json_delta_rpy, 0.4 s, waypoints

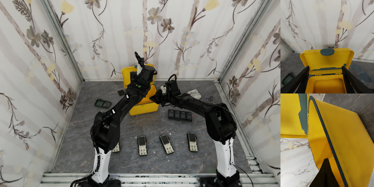R 489 19 124, 41 73 -55, -27 -48 -84, 0. L 565 92 289, 94 14 -33, 13 -99 -5, 77. Camera -100 94 904, 63 0 -78, -2 -100 -2

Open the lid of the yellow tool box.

{"right": {"position": {"x": -9.3, "y": 1.7, "z": 36.2}, "rotation": {"roll": -0.2, "pitch": 1.1, "yaw": 0.2}}, "left": {"position": {"x": -17.4, "y": -5.0, "z": -9.0}, "rotation": {"roll": 2.4, "pitch": 4.4, "yaw": -13.7}}}
